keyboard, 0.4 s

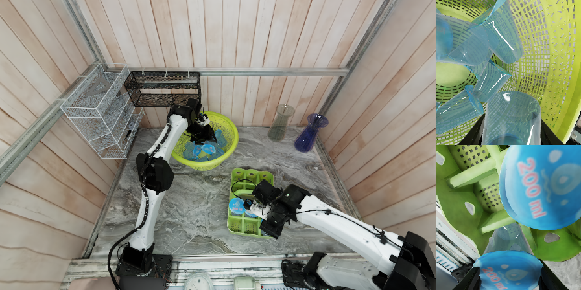R 198 708 186, 0 100 0, 52 0 86, 57. L -35 642 547, 54 84 9, 84 -53 -13, 48. Camera 799, 0 77 64, 100 0 0

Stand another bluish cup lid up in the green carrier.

R> f1 s1 x41 L> x42
